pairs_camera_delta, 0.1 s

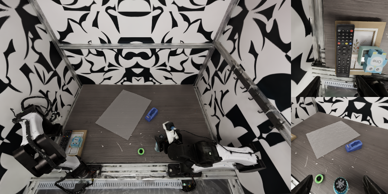R 91 194 646, -46 -30 83, 87 -35 36, 79. L -549 232 750, -10 63 77, 99 1 12, 58. Camera 887, 1 -63 -77

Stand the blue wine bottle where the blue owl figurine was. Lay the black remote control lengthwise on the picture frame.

R: position x=+3 y=+2 z=+3 rotation rx=+1.0 ry=+1.4 rz=-2.1 grip=+1 | L: position x=+7 y=+6 z=-4 rotation rx=-1.6 ry=+1.2 rz=-1.0 grip=-1
